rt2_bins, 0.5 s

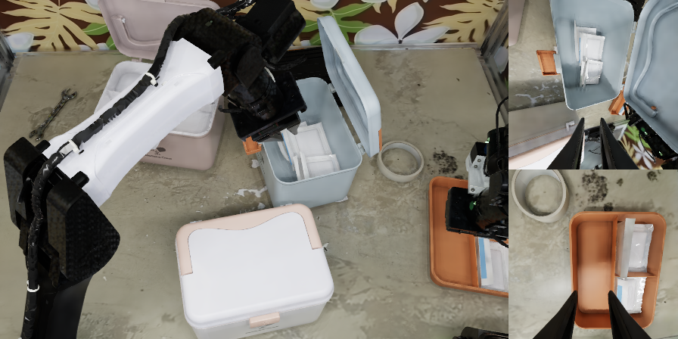R 244 -350 75, 28 -7 -96, -21 -98 0, 43. L 337 -47 216, 14 -40 -91, 22 -88 42, 23. Camera -98 16 789, 54 -2 -84, -3 -100 0

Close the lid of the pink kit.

0 128 128 128 128 128 128 140 118 146 136 140 125 129 194
